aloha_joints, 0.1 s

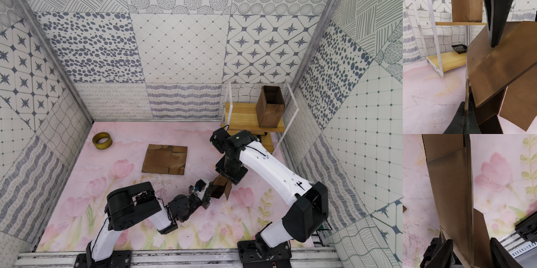R joints 31 84 80 -83 4 76, 226 -183 189, 6 -4 -100, -71 -70 -1, 44. L joints -66 123 40 83 -18 2, 242 -121 111, 67 -75 -1, -75 -67 -1, 2. Camera -133 -28 888, 64 -7 -76, -7 -100 2
[-1.157, 2.141, 0.696, 1.453, -0.313, 0.040, 0.02, 0.535, 1.467, 1.397, -1.454, 0.069, 1.319, 0.47]

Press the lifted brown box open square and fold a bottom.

[-1.158, 2.143, 0.697, 1.458, -0.316, 0.038, 0.00, 0.529, 1.465, 1.391, -1.464, 0.092, 1.312, 0.48]
